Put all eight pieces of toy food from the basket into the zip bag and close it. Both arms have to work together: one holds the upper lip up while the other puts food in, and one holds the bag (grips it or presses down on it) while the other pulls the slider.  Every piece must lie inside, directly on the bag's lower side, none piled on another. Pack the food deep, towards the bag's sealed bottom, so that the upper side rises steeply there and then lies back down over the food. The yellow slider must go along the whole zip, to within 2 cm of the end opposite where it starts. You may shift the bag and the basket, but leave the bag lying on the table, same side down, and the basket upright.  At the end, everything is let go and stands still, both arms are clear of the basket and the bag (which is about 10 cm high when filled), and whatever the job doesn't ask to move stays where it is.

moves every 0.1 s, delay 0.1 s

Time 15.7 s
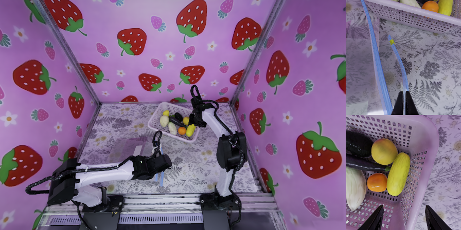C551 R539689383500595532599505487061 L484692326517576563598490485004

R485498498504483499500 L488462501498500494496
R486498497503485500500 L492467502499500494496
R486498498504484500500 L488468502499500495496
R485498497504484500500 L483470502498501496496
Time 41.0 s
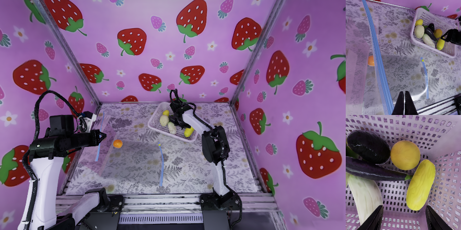C551 R521699387517591537596493472063 L422647335535572560593465488003

R511503483502519492500
R509504486501514493500
R510506487500513492500
R511509488499512492500
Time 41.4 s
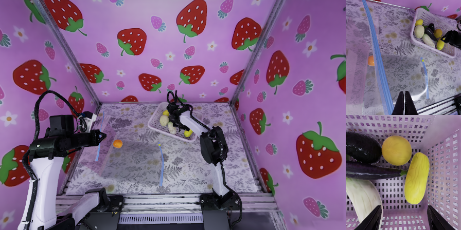C551 R521698384524590536591492459065 L422647335535572560593465488003

R510511488499512492500
R508512488499511492500
R508511489499511491500
R508510490499510491500
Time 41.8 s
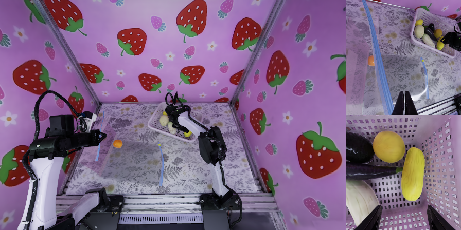C551 R521700382529590534587490451065 L422647335535572560593465488003

R509507492499508492500
R509503495500506493500
R509500497500504494500
R508499498500503494500
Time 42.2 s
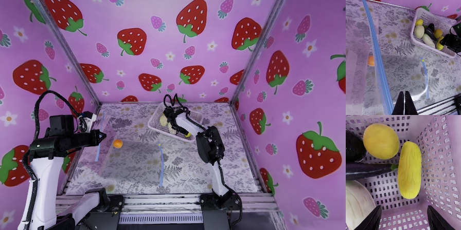C551 R522702380533589531584488447065 L422647335535572560593465488003

R507500499500502494500
R507500499500502494500
R506501498500501495500
R504501498499500496500
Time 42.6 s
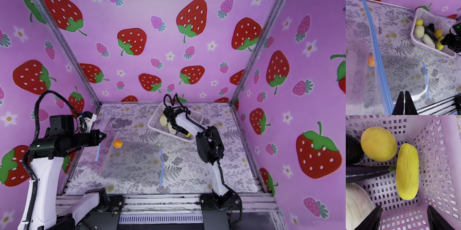C551 R523702380536588531582485445065 L422647335535572560593465488003

R503501499
R502501499
hold
hold
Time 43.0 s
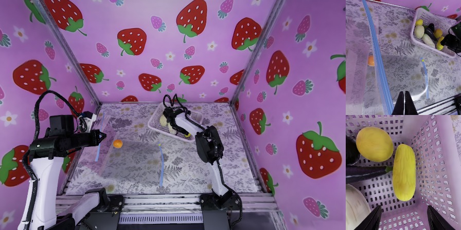C551 R524702380538587531582483445065 L422647335535572560593465488003

hold
R503510503500501501500
R506519507
R509528509
R513535510
R515536511
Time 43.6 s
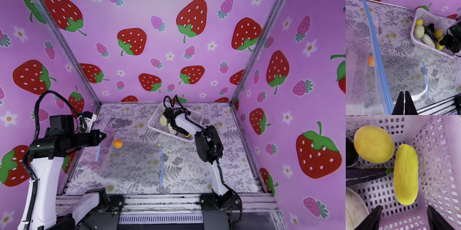C551 R524706381538587531582484444065 L422647335535572560593465488003

R513533513
R511532514
R510532514
R507524510
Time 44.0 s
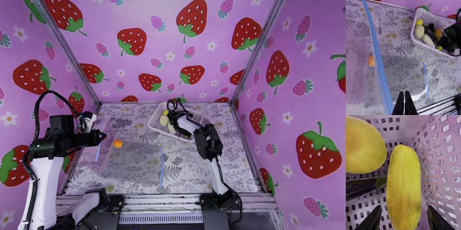C551 R529717385539587530581483444065 L422647335535572560593465488003

R504516506
R501508503
R500505501
R501505499499499501460
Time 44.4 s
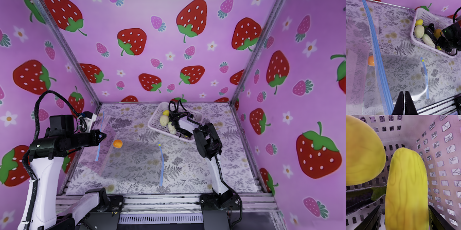C551 R530719386539587531581484444065 L422647335535572560593465488003

R501505498499499501460
R501505498499499501460
R501504498499499501460
R501503498499500501460
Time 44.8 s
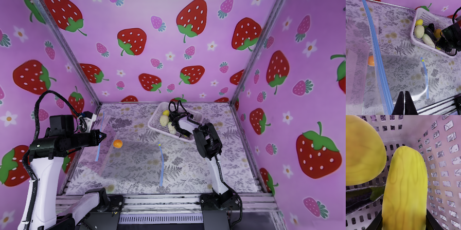C551 R530720386539587532582484445046 L422647335535572560593465488003

R501503498499500501460
R497486495
R493469492
R490450489
